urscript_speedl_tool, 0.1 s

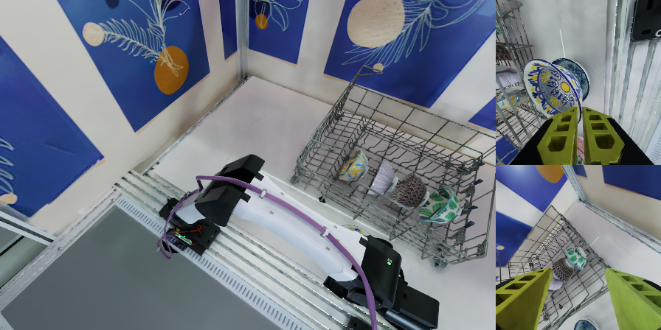R 550 415 161, 51 68 52, 25 46 -85, 70. L 230 580 115, 27 91 32, -56 42 -71, 4. Camera 708, 0 82 58, 100 0 0

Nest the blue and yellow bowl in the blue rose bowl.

speedl(in_tool([0.000, 0.000, 0.000, 0.00, 0.00, 0.00]), a=5) # right
rq_move(61) # right
speedl(in_tool([-0.003, 0.002, 0.004, 0.00, -0.03, 0.02]), a=5) # left
rq_move(255) # left
